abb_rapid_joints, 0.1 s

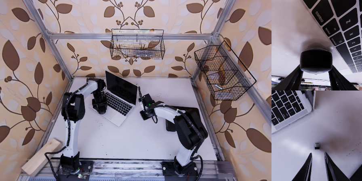R joints 30 101 60 -28 1 0, 332 -114 43, 33 18 -93, 50 -87 0, 28. L joints -11 134 110 -80 6 -28, 386 214 30, -24 -6 -97, 29 -96 -2, 57. Camera -130 -58 888, 63 2 -77, 1 -100 -1
T_ROB_R: MoveAbsJ [29.9,100.5,60.2,-28.0,1.0,0.1], vmax, fine, tool0;
T_ROB_R: g_MoveTo 27.8;
T_ROB_L: MoveAbsJ [-11.3,134.1,110.1,-79.6,6.4,-27.7], vmax, fine, tool0;
T_ROB_L: g_MoveTo 56.8;

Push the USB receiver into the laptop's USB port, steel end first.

T_ROB_R: MoveAbsJ [30.4,102.1,58.5,-24.7,1.7,1.9], vmax, fine, tool0;
T_ROB_R: g_MoveTo 26.7;
T_ROB_L: MoveAbsJ [-11.5,135.1,109.3,-77.0,5.9,-27.5], vmax, fine, tool0;
T_ROB_L: g_MoveTo 16.3;
